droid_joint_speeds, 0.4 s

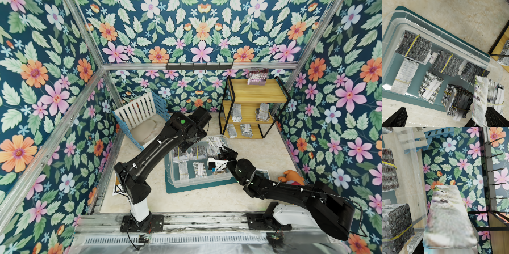R joints 46 71 21 44 21 -78, 301 -82 191, 90 42 -11, 17 -11 98, 34. L joints -46 102 117 -85 -14 -78, 298 65 275, 41 -7 -91, 52 -80 29, 87. Camera -120 73 885, 63 -1 -77, -1 -100 0

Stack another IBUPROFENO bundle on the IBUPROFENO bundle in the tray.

[0.27, 0.32, 0.14, 0.18, 0.03, -0.55, 0.84, 0.10, -0.03, 0.03, -0.06, 0.08, -0.04, 0.05]
